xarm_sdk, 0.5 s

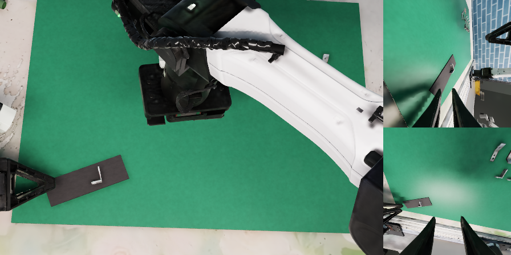R 275 -47 109, -2 7 -100, 13 -99 -7, 46. L 200 136 35, 13 -86 -49, -17 -50 85, 18. Camera 1 -3 854, 32 -8 -94, -4 -100 7
right.set_servo_cartesian([274.8, -46.6, 109.4, -175.7, 0.6, 7.7])
right.set_gripper_position(423)
left.set_servo_cartesian([200.1, 135.6, 35.4, 119.9, -12.3, 1.8])
left.set_gripper_position(167)

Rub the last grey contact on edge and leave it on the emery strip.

right.set_servo_cartesian([303.0, -150.5, 126.9, -175.5, 1.4, 10.6])
right.set_gripper_position(425)
left.set_servo_cartesian([194.1, 169.0, 97.1, 121.8, -11.9, -1.4])
left.set_gripper_position(423)
